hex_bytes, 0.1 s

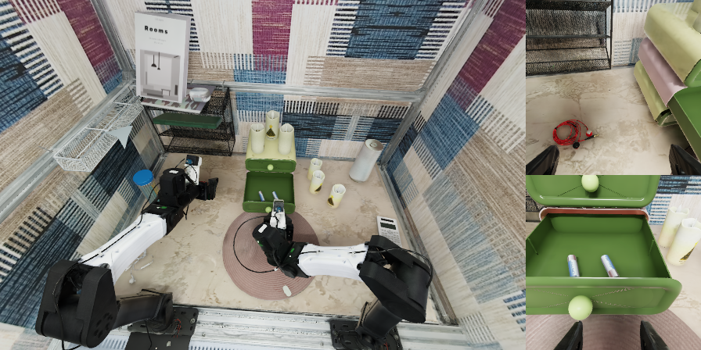R 60 682 413, 6 32 95, 100 -1 -6, 46. L -203 608 519, 25 40 88, 97 -3 -26, 85. Camera 817, 1 75 66, 100 -1 0

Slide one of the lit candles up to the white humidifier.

7D595D83F7A08178457EB92C8DC84178C868834181
